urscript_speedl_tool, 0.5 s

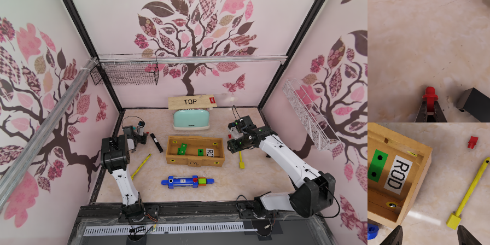R 269 719 417, -14 94 31, 94 3 35, 62. L -280 872 606, 28 61 74, 94 -2 -34, 6. Camera 888, -1 77 64, 100 1 0

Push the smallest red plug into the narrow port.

speedl(in_tool([0.101, -0.075, 0.020, -0.10, -0.09, 0.36]), a=5) # right
rq_move(81) # right
speedl(in_tool([0.085, 0.056, -0.058, -0.09, -0.17, 0.00]), a=5) # left
rq_move(255) # left
